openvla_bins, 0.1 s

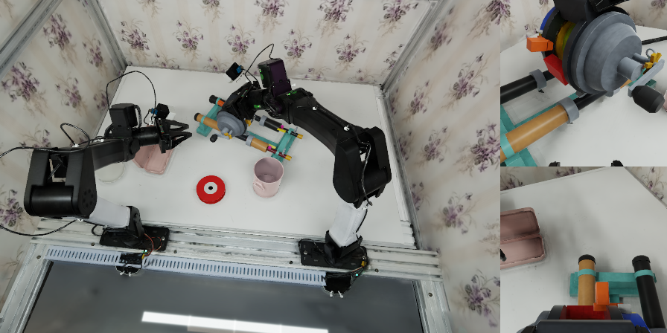R -58 -201 824, -77 -12 62, 47 -77 44, 56. L -203 -113 851, 89 -19 41, 38 80 -46, 29. Camera 839, 2 -50 -87

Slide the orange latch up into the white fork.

130 128 131 127 128 129 132 128 128 128 128 128 128 84
